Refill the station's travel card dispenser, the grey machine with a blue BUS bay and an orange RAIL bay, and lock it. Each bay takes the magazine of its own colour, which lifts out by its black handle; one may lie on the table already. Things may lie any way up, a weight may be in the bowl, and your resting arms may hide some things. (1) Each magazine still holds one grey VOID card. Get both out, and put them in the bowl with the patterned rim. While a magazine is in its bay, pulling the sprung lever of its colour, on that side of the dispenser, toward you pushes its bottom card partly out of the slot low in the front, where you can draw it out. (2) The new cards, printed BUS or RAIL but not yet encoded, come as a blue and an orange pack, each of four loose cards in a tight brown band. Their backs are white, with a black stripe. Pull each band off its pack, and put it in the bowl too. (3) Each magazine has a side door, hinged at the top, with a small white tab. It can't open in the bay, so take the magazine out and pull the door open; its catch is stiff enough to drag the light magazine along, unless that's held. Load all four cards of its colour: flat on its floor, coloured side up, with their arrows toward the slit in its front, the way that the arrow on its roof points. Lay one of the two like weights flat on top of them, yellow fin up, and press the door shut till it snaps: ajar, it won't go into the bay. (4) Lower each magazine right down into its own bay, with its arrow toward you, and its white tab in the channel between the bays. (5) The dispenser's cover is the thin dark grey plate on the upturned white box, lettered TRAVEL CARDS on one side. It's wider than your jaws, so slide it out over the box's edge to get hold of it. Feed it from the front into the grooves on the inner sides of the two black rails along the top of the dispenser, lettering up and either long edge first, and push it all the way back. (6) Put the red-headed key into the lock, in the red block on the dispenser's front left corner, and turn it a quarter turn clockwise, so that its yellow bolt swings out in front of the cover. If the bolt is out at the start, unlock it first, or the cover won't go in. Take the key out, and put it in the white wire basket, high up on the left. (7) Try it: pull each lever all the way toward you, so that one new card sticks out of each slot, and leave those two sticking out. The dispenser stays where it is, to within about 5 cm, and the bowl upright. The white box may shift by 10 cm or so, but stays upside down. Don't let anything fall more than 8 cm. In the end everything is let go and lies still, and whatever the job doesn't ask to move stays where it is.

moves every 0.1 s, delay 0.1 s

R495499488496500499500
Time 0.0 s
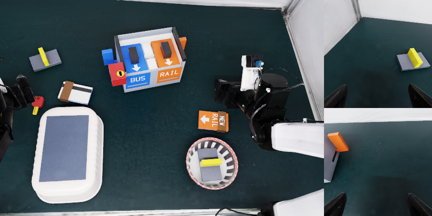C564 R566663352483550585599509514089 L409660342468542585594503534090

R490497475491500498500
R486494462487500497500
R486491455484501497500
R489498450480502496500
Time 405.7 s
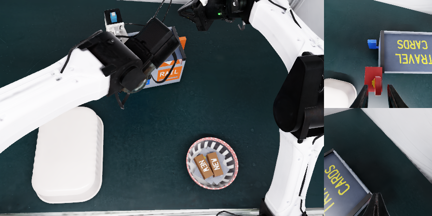C564 R525636388430558541550499587000 L487635343484575564596496529027

L500519502496502502500
L501519500496502503500
L500519500495502503500
L500519500495502503500
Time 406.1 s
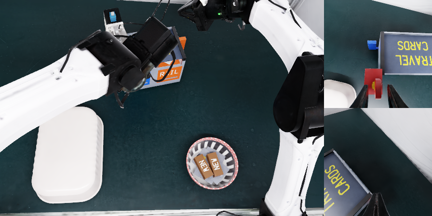C564 R525636388430558541550499587000 L487635343484575564596496528027

L500518500496502503500
L500514500497501502495
L500507500498501501495
L501500501500500499490
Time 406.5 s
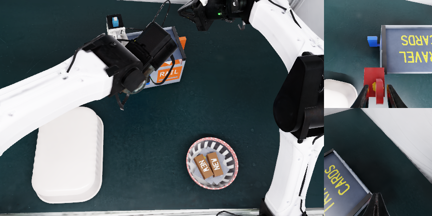C564 R525636388430558541550499587000 L487640343483577561596500527023

L500498501501500499490
L500498500501500499490
L500498500500500500492
L499498500500500500494
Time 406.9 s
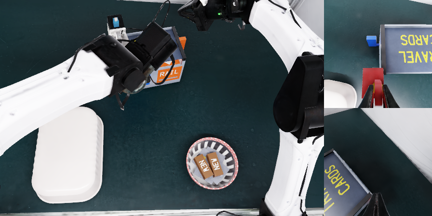C564 R525636388430558541550499587000 L487640343483577561596500527009

L500497500500500499495
L501497500500500500495
L501497500500500500495
L500497500500500500505
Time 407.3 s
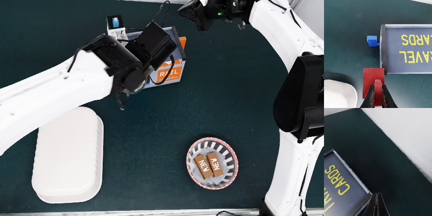C564 R525636388430558541550499587000 L487640343483577561596500527009

L500497500
L500497500
L500497500
L500498500
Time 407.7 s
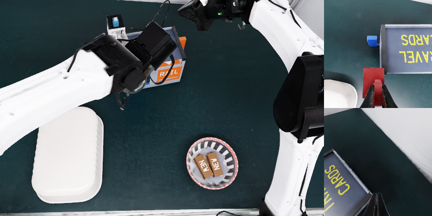C564 R525636388430558541550499587000 L487640343483577561596500527009

hold
hold
hold
L501500500501508500500
L501500500501516500500
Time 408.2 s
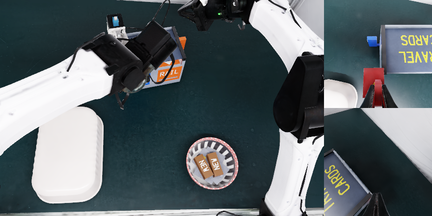C564 R525636388430558541550499587000 L487640343484577561597500526009

L501500500501523499500
L502497500501526499500
L502497500501529500500
L502497500501530501500
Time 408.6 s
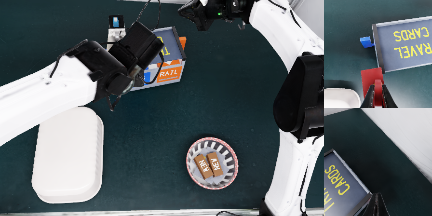C564 R525636388430558541550499587000 L487640343498577563600499504009

L502497500501530501500
L502497499502530501500
L502497499502530501500
L502497499502531500500
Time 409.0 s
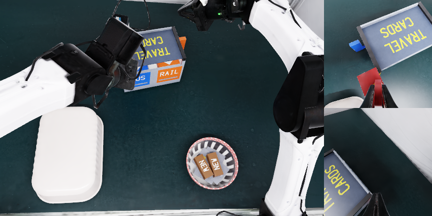C564 R525636388430558541550499587000 L487640343516578561597498476009

L502497499502531500500
L502497499503531500500
L501498498504530500500
L501498498504530500500
